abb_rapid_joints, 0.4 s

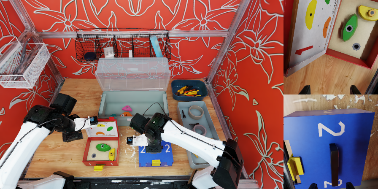R joints 56 84 74 -76 7 -34, 162 -102 151, 14 -1 -99, 99 -1 14, 31. L joints -16 66 74 -83 4 58, 200 235 215, 23 -13 -96, -94 -28 -19, 49. Camera -132 -56 877, 64 1 -76, 0 -100 -1
T_ROB_R: MoveAbsJ [56.4,83.9,74.1,-76.3,6.7,-34.1], vmax, fine, tool0;
T_ROB_R: g_MoveTo 31.2;
T_ROB_L: MoveAbsJ [-16.2,66.2,74.4,-82.6,3.7,57.6], vmax, fine, tool0;
T_ROB_L: g_MoveTo 49.1;

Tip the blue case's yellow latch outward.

T_ROB_R: MoveAbsJ [56.2,84.2,75.4,-78.3,4.4,-35.5], vmax, fine, tool0;
T_ROB_R: g_MoveTo 30.0;
T_ROB_L: g_MoveTo 47.9;
